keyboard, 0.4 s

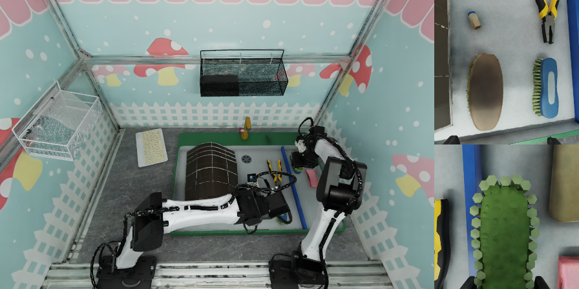R 395 809 551, -3 96 27, 100 3 2, 44. L 159 724 309, 27 83 49, 96 -28 -6, 64. Camera 878, 1 77 64, 100 -2 0

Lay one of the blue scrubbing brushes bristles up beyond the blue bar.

R> f13 x11 L> d3 f2 s4 j3
